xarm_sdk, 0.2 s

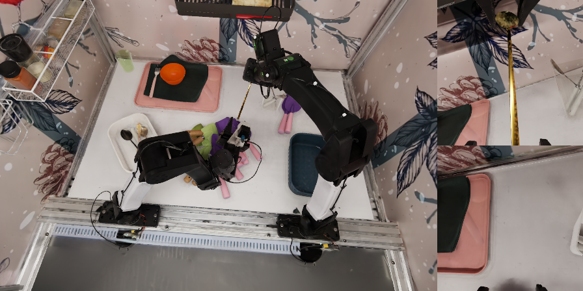R 458 -86 245, 64 18 -74, -3 -96 -26, 31. L 313 -43 157, 98 -15 9, -12 -95 -30, 40. Camera -131 -3 843, 45 2 -89, 7 -100 1
right.set_servo_cartesian([458.4, -85.5, 245.2, -160.6, -38.0, -13.7])
right.set_gripper_position(299)
left.set_servo_cartesian([312.8, -42.7, 157.3, -72.6, -71.6, -115.2])
left.set_gripper_position(387)

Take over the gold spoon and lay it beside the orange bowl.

right.set_servo_cartesian([455.4, -87.4, 238.9, -161.2, -35.8, -16.9])
right.set_gripper_position(0)
left.set_servo_cartesian([312.8, -42.7, 157.5, -72.6, -71.6, -115.3])
left.set_gripper_position(385)
